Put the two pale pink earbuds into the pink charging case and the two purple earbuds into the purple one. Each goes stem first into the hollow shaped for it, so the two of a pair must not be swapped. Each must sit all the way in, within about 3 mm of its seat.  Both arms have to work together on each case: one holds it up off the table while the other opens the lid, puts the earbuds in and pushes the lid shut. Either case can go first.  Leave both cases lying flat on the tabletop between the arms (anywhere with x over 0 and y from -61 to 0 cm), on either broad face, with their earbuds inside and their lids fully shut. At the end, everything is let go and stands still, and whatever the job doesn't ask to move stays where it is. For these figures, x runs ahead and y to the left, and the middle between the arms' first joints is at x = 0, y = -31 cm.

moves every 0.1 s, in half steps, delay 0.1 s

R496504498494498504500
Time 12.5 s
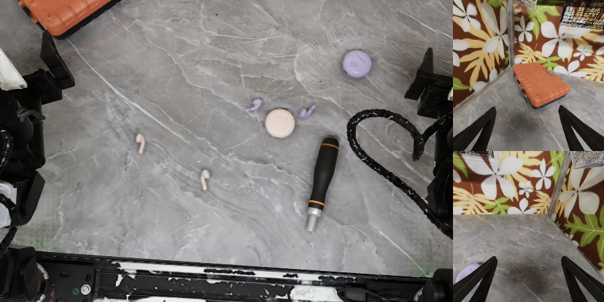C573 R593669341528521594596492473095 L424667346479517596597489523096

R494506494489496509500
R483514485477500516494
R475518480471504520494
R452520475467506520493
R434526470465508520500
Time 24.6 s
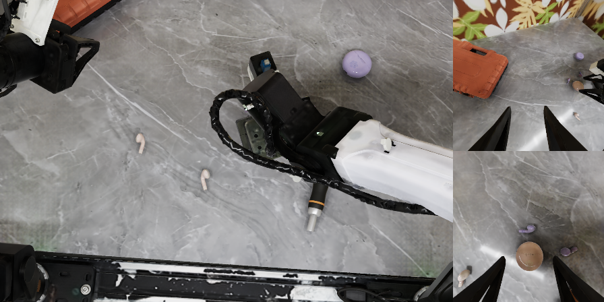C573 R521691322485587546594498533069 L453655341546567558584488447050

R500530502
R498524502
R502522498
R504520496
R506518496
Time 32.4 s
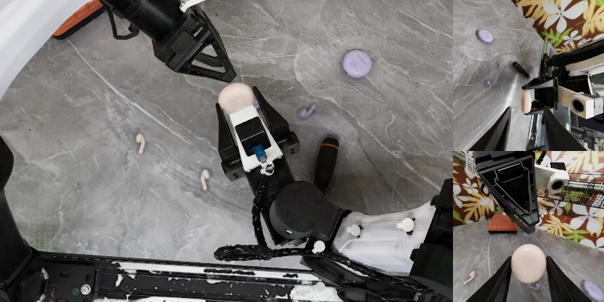C573 R507656320465498594593483534049 L503648324571560463518434427050

hold
hold
L508526495506498498500
L515552489510498493500
L520558493512498493500
L525546510514498493500
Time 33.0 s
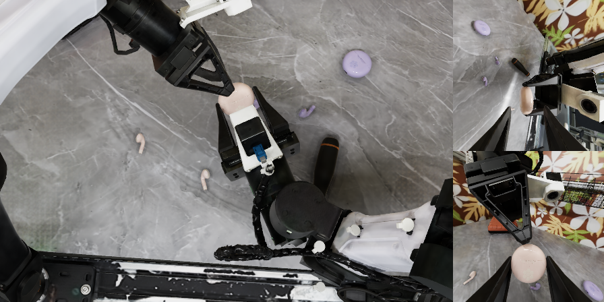C573 R507656320465498594593483534049 L503654320570560462519433429050

L522528531515498491500
L516522533514498493500
L510518529510498495500
L506518526508498497500
L504518522
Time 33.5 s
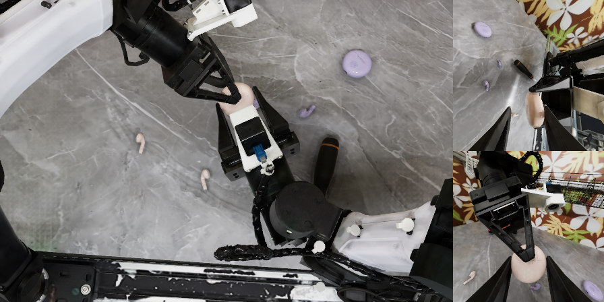C573 R507656320465498594593483534049 L505658321572559465517436425050

L501516520
L499514520
L498512522
L496510526
L494508528
L494506532
L494504532
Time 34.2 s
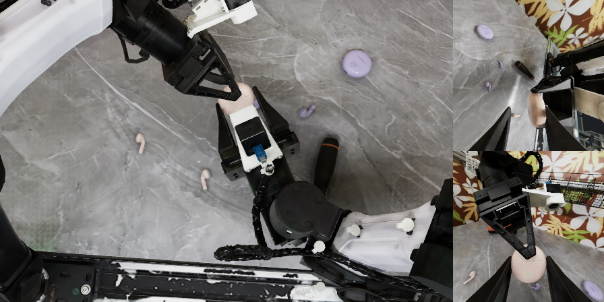C573 R507656320465498594593483534049 L505658322573559466517436425050

L494506532
L494508532
L494510532
L494510534
L492508535
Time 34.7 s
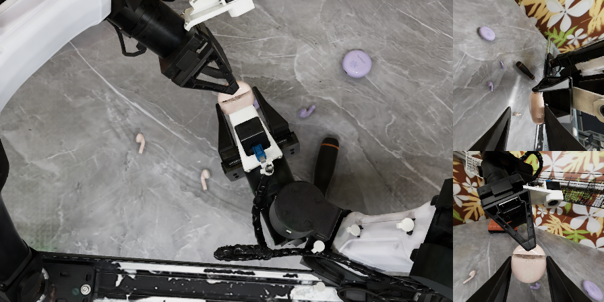C573 R507656320465499594593483534049 L504657324573559465517436425050

L492506533
L490494529
L490484525
R502498502502514502490 L488480523515510507500
R504500504502528502490 L483482521525518514500
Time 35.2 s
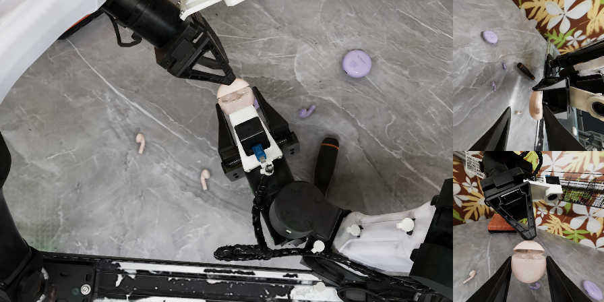C573 R507656320466499594593483533049 L503653327573559466516437424050

R494504506502538502490 L483490517533526520500
R485502509502542504490 L481498511536530526500
R473502512500542504490 L486504507536534526500
R465508512500540502490 L492508503536536524500
R451514515498536498490 L496514498536538522500
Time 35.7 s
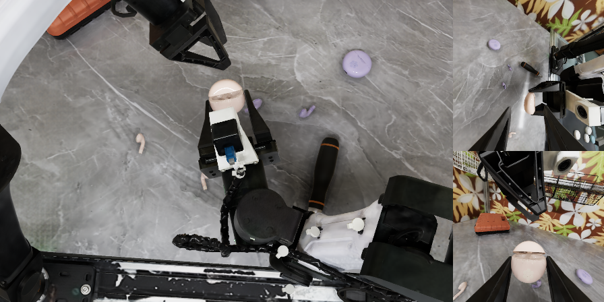C573 R503658321485498599597483514049 L502645329565570470508455411050

R441524516495532492490 L496520498535540520500
R433528519493528486490 L496530498535542518495
R427530521493526484490 L496538498535542516495
R449528514493518484490 L494538502525532514500
R447530514491516483490 L492544501525532512500
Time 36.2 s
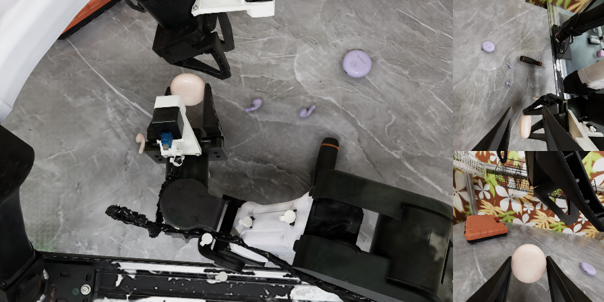C573 R489660326503499600599483497049 L503645326553580471488473404046

R441530516491514483490 L490552495525534512500
R443524514493512486490 L492550497521528511500
R439528516493510484490 L491548493525532508500
R435532519491510481490 L491546491530536504500
R441526516493508484490 L492538495528532502500
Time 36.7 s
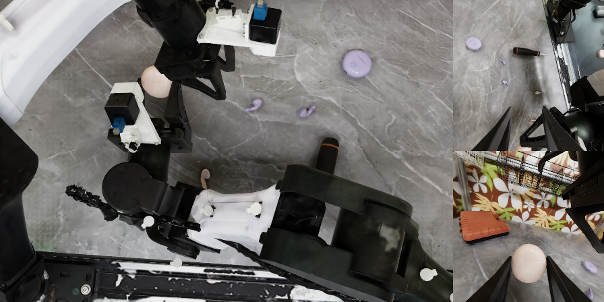C573 R479662330511502599597477490049 L502653322543585469473479406046

R437524518491506483490 L489544491528536502500
R437526522491508481490 L489552491530538500500
R447522518491506483490 L487546493526532500500
R447524522491504479490 L487552491526536500500
R448526524490504477490 L489558493528540498500
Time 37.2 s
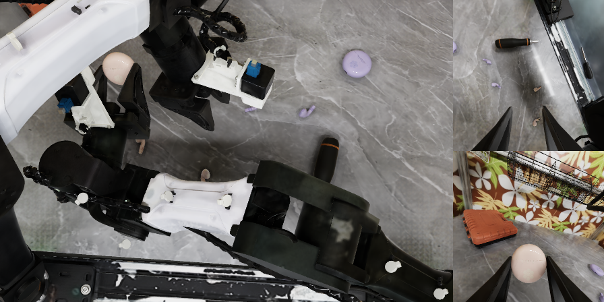C573 R466662335514504599595471488049 L499663315535588468455486412046

R453524521493504480490 L490550495524532498500
R457524523491504479490 L487556493522536498500
R456522527490502475490 L487560493524540498500
R463518523493502480490 L488548497522534498500
R467520522493500478490 L488552495520536499500
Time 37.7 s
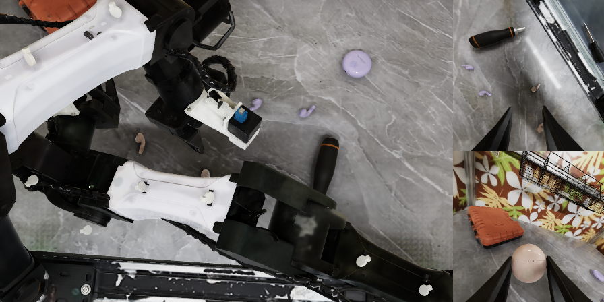C573 R454662339515506599593464488049 L496674309528590467438491422046

R471522522490498475490 L490550499522536496500
R469520522490496477490 L488548497518534499500
R475518518490494477490 L490544499518534499500
R479518513493494478490 L492536505516532497500
R481518513493494480490 L490536505514530499500
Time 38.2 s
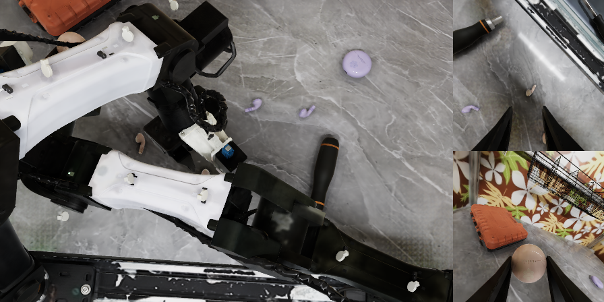C573 R449661342515508599590458490049 L494682306524591467425495434046

R481518511495494482490 L490534503512528501500
R487518509495496484490 L492528505510522501500
R492518507495496486490 L492528503508520503500
R494516506495496488490 L490530503506518506500
R494514506495496488490 L490532501504518506500
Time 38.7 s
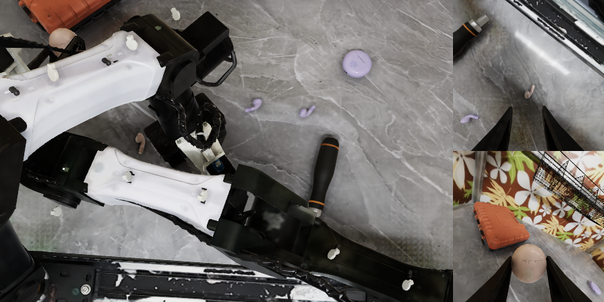C573 R446661344512509599587451493049 L494685305522592468417500445046

R494512506497496490490 L488536501505518508500
R494510506497496492490 L488538501503516508500
R494510506498496494490 L488534501503514508500
R496510506 L490530503503510508500
R496510504 L490524505503506508500
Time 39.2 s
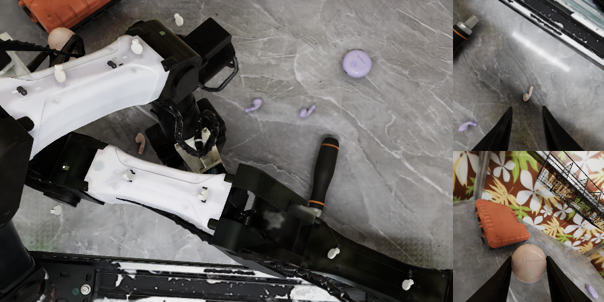C573 R446662345511510599585448496049 L493687304520593468413501451046

R498510504 L490524505503506508500
R498510502 L490522505501504508500
R498510502 L490522505501504508500
R498510502 L492520503501504508500
R500508502 L494512502
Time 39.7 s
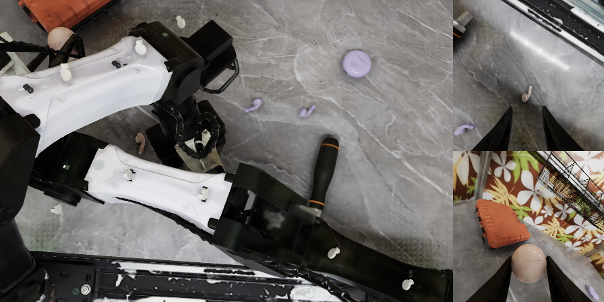C573 R445662345510510599585447497049 L493689304517593467412500453046

R500508502 L498504502
R500508502
R498508500
R498506500
hold
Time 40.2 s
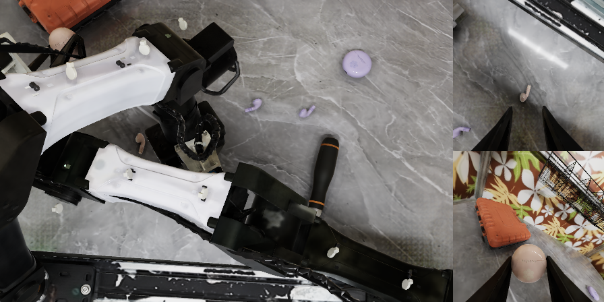C573 R446663345510510599584446497049 L492691304515594468411498454046

R500492498
R500486500
R500488500
R500486498504500504490 L502490500494484500500
R502484496504500506490 L504482502490470503500
R506484494507500510490 L506470502484456505500
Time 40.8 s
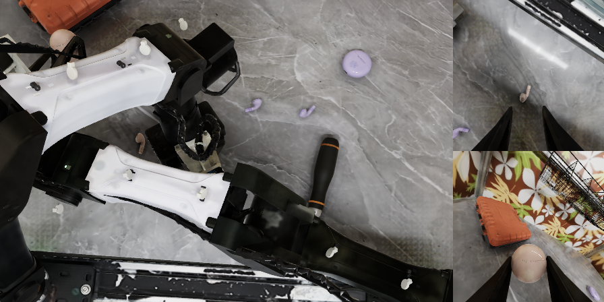C573 R445664345510510599584446497049 L492691304515593468412498452046

R511482491507500510490 L510456501480448505500
R519468487509498511490 L513444507478446504500
R525446482511498517490 L513434511478446502500
R529428478511496521490 L513426515478446502500
R530424474512496523490 L513420517478446502500
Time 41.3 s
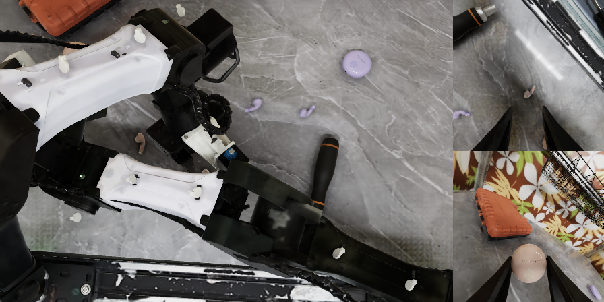C573 R449670344509509599583444497049 L494685306520591465427490432046

R534430468511494521490 L515412519478446500500
R535442461511492519490 L515408519478448500500
R541450457509490517490 L515404521478448498504
R543452453509490517490 L516402523476448498500
R551448452509488517490 L514404525476448496500
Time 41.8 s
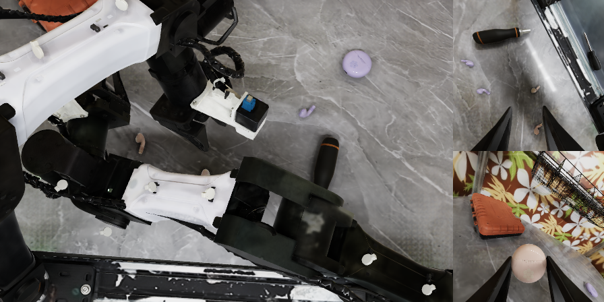C573 R458666339507505600585448497049 L498671312531589465449484415048

R555442452509488519490 L514406525474450496500
R563442454509486519490 L512412525472452496500
R567444453511484519490 L512416525470452494500
R571448453511482517490 L508422526469454492500
R573450455509480515490 L506424524469456490500
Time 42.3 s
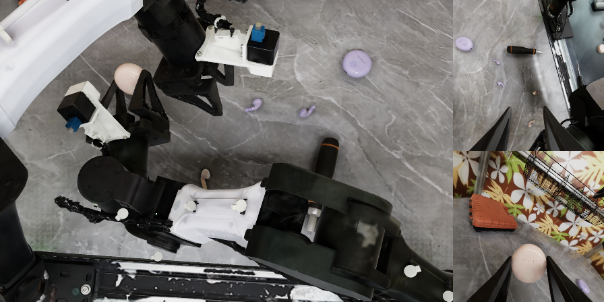C573 R472663331501503600587450501049 L502654319543584468473478406049

R548454465507484516490 L503444516475466490500
R548452467507482516490 L501450516475468488500
R556456466507480514490 L499452516475468486500
R554468468507482508490 L501456518481472485500
R558466472507480510490 L497458520481474481500
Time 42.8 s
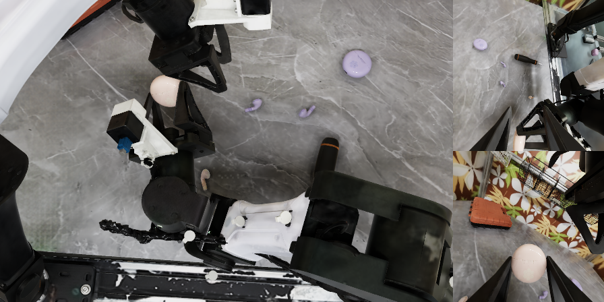C573 R485660325492500600587452507049 L502645323554578467490468406049

R562464474507478512490 L495462516478474477500
R555470478505480508490 L495464514483478479500
R553466482505480510490 L493472509480480477500
R553468482507476510490 L490476503480482473500
R559478480504472506490 L486484497476482470500
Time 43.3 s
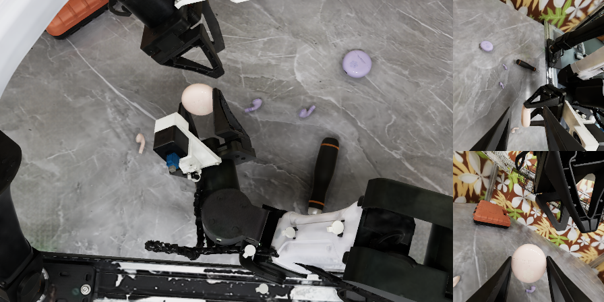C573 R496657320481499598587453516049 L500643325563570465499456410049

R555476482505470508490 L486482495476484466500
R537476489505474510490 L491484493478488469500
R530480492505478510490 L498486494482490473500
R514488493503484508490 L506490494491494479500
R505490490502488506490 L512492495499496482500
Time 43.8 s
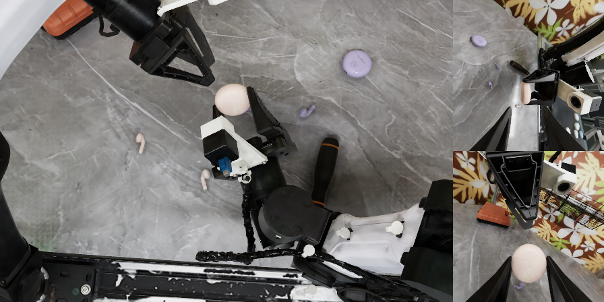C573 R506655320471498596585453525049 L498647323572557460501441419049

R501488490503492508490 L512490497503496484500
R503488490503494508490 L510484499505496486500
R505490492500496506490 L510480497505496488500
R507492491500496506490 L512478495505496488500
R506492494 L514480493505498490500
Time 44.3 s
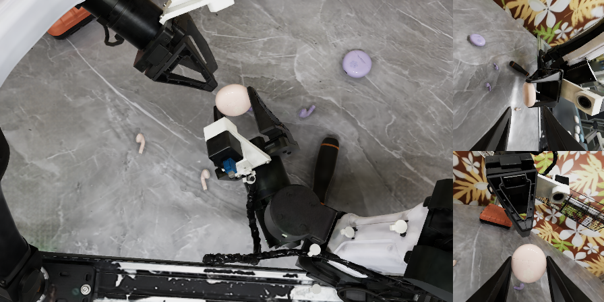C573 R506655319467497594584454528049 L499651323574553459501438421049

R504494496 L513480491505498490500
R502496498 L512480493505498490500
L508478495503498490500
L506474498503498490500
L504472498503498490500
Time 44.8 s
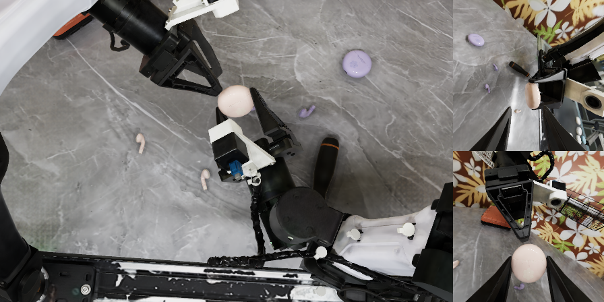C573 R507654319466496594585456529049 L500653322574553459500439421049

L504472498503498490500
L504472498503498490500
L504476496503498492500
L502482496504498494500
L500492498
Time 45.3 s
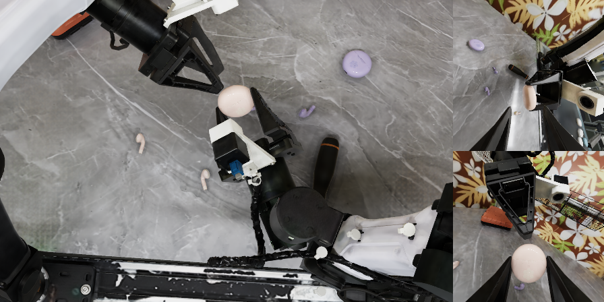C573 R507654319466496594585456529049 L501650322576551461499440420049

hold
L500504502
L500506502
L500506500
L500504500
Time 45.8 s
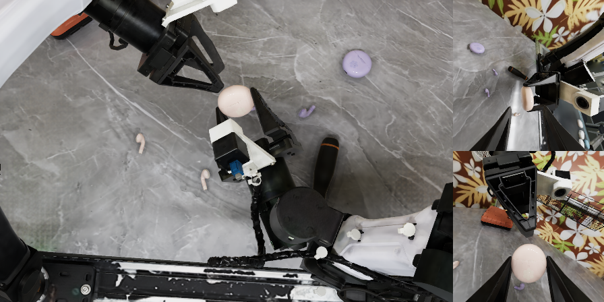C573 R507654319466496594585456529049 L501649322577550461498441419049

L500504500
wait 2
L514516495504498502500
L527530490510496501500
L532538494510496501500
L530534506512496499500
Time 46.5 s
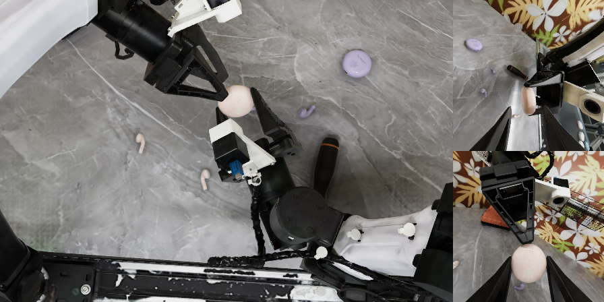C573 R507654319466496594585456529049 L503653319577550460499439421049

L522524527514494499500
L514524531512496501500
L508518528510498501500
L504518522506498504500
L501518520504498504500
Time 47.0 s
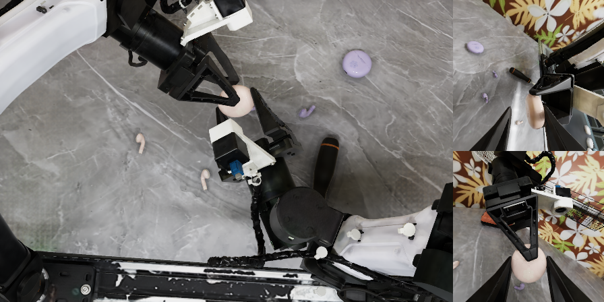C573 R507654319466496594585456529049 L506656320578550463499442418049

L499514518
L497512520
L496510522
L494508524
L492504527
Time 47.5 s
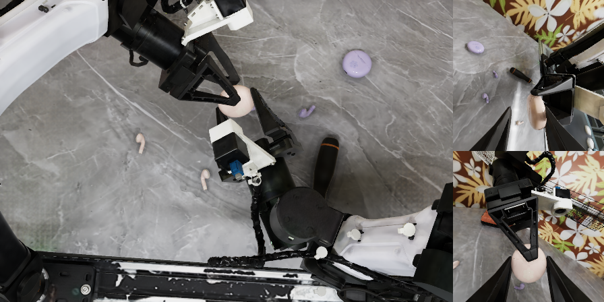C573 R507654319466496594585456529049 L506656321578550463499442419049

L490504529504500504500
L488502531506498504500
L488504531504498504500
L488506529
L490508529
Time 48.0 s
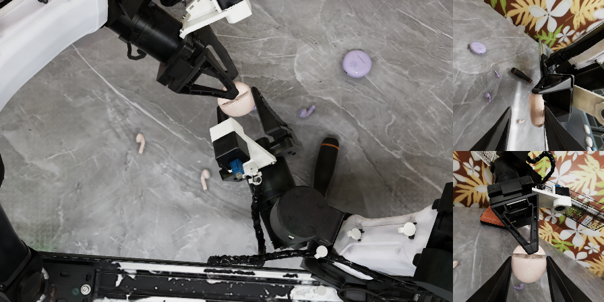C573 R507654319466496594585456529049 L506655322578551463499442419049

L488508529
L488508529506500502500
L488506529506500502500
L484494523
L479482517
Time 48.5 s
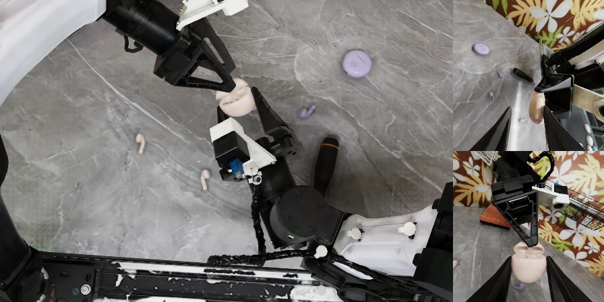C573 R507654319466496594585456529049 L505654325578551464499443418049

R502500502500514500490 L477480516507496512500
R506502506498530498490 L477482514511494519500
R501508510498544494490 L477482512516494529500
R495520516493552490490 L476472508518496535500
R483536521491554483490 L480458505522500535500
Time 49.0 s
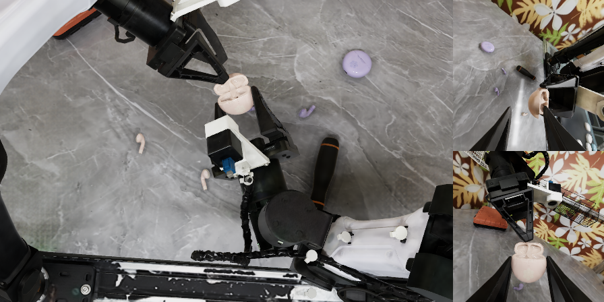C573 R506652319477495597589458519049 L502652327575557467505445416049

R473542522488554477490 L486452497524504534500
R456542527488550473490 L489460489526512532500
R446544530486546471490 L491468485526518532500
R463540521488534473490 L489484489520516525500
R459540521488528473490 L489502491520518523495
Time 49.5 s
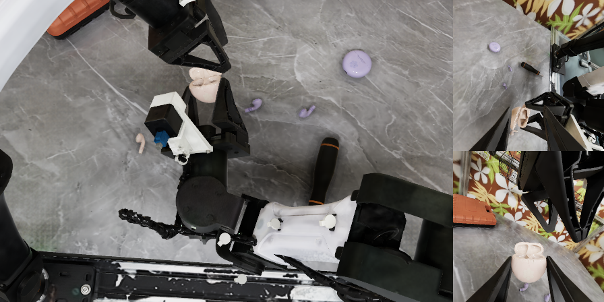C573 R496654325505500600588453496049 L502642327564572474507461408049

R451538523488526475490 L491522491517522521495
R449534522491520479490 L494524494515520519500
R447532522490518477490 L497528492519526515500
R449536524490518473490 L495534490521530515500
R438532530490518471490 L491548485521536515500
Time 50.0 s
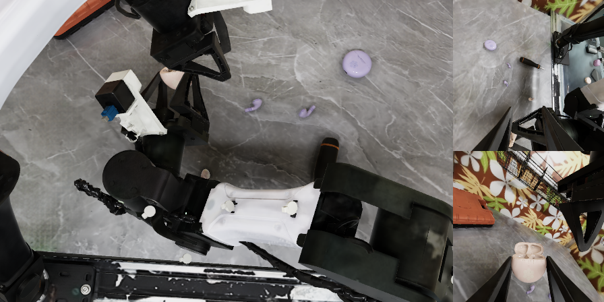C573 R486655330517503598583446487049 L503642324555579474498470405045

R438530532488516469490 L489562481521540515500
R444528532488516467490 L482578475521542515500
R448526534490514467490 L480580475523544510500
R454528531490512467490 L480576477526546506500
R458530529492510464490 L481566479530548502500
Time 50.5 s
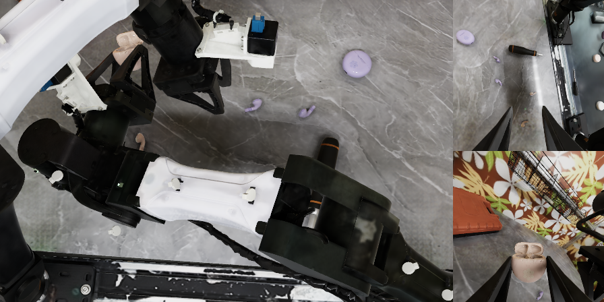C573 R470653337523505597579440485049 L501656317542584467478474406045

R462528529492508464490 L481560481532548498500
R466522528494508466490 L481562483530550496500
R468518528494506466490 L481566485528550496500
R470516526494504468490 L483566487528550496500
R475518522494504466490 L483564487526550496500
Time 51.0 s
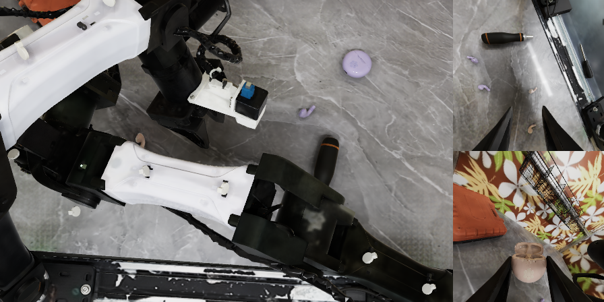C573 R459652342525505597572432485049 L497670310532588464453482414045

R477520522496502468490 L483560489526550496500
R481522517496500468490 L483554493526550494500
R483522517496498470490 L484550495524546496500
R487520515496500478490 L486536501520536497500
R487516513499498482490 L488530503518534497500
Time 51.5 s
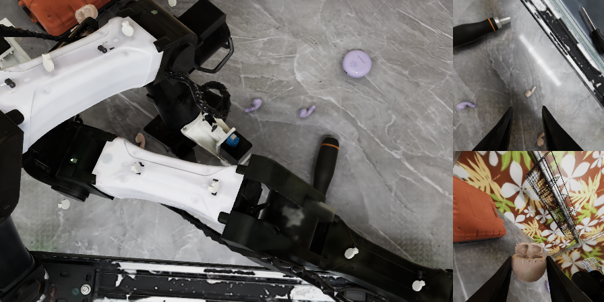C573 R455651345525503597562423487049 L495682306525590464431491428045

R489516511499496484490 L488528503516532499500
R489522511499496484490 L488528499514532501500
R491528509497496486490 L488524499512526503500
R493536511497496484490 L488524499510524503500
R493540511497496482490 L486524499508524503500
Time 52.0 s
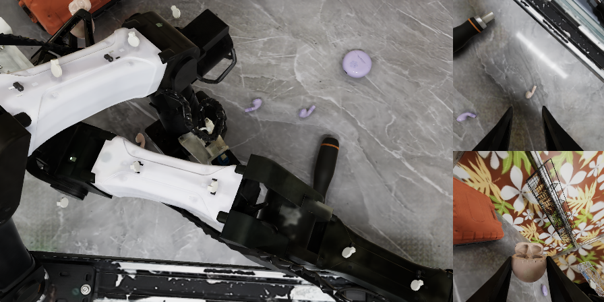C573 R454648346523501597559420487049 L494686305523591467421497439045

R493542509497496482490 L484526497508526505500
R495544508497496484490 L486524497506522506500
R494546506497498484490 L486526495505520508500
R496548506495498482490 L486526495503518508500
R496544506497498486490 L486524495503514508500
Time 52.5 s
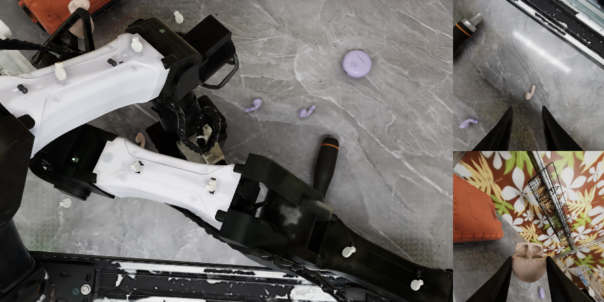C573 R453648346522500598555417488049 L494687305521593468414502449045

R498542506497498488490 L486522497501510508500
R498536504497498490490 L486518497501508508500
R498532504497498492490 L486516499501506508500
R496530504498498494490 L486516499501504508500
R496526504498500494490 L486516499501504510500
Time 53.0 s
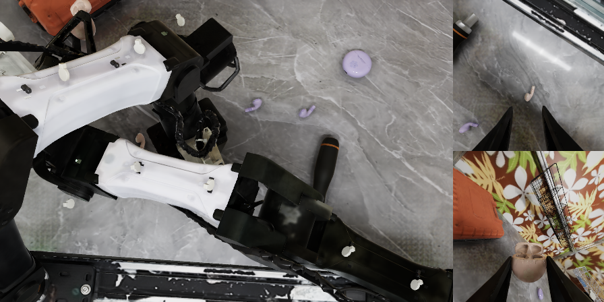C573 R453650346521500598552415489049 L494688305520593468412502452045

R498524504498500494490 L488514499499504508500
R498518502 L492510499498502506500
R498506500 L494502498
L496498498
R500496500 L498496498
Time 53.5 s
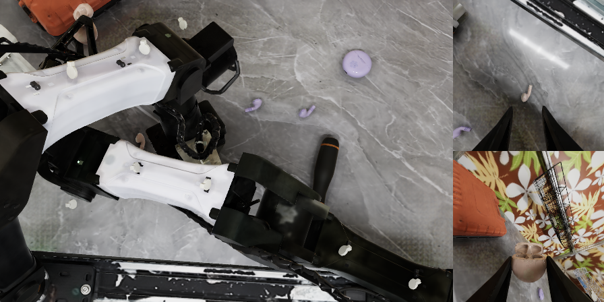C573 R453654347521500598550414490049 L493691305516593468412499453045

R500496500 L498496498
R500494500 L500496498
R500494500
R500494500
R500494500 L502496502
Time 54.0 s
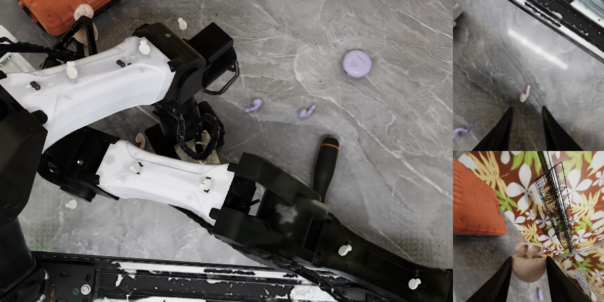C573 R453654347521501598549413490049 L492691304515593467412498453045

R500494500 L502496502
R500494500 L502496502
R500494500 L504498502
R500496500 L504498502
L504498502
L502498502
L502496502
L508506499502506498494
L512514499502510498494
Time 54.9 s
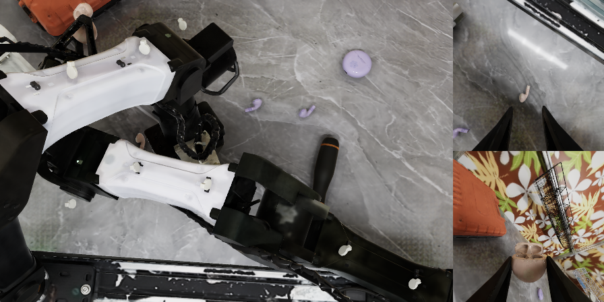C573 R453654347521500598550414490049 L492691304515593467412498453044

L518522497502516498488
L520528497502516498491
L516526499504514498495
L510524503504510498500
L504524506504506498500
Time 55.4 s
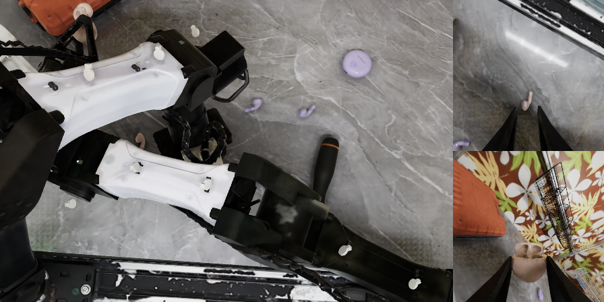C573 R453654347521500598550414490049 L494693302513593466409498460032

L500530506
L498532504
L496532502
L492532499
L492530499
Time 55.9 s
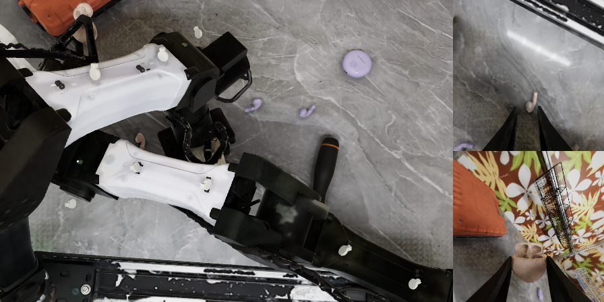C573 R453654347521500598550414490049 L496695304515593467408501461031

L490526497
L490524499
L490522497
L490520497
L490520497
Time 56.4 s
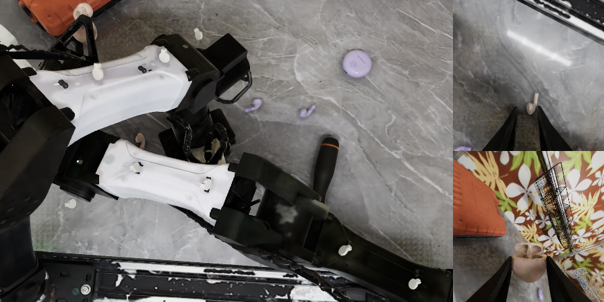C573 R453654347521500598550414490049 L496696304515593468408501461031

L490520497
L490518497
L494510500
L498504502
hold
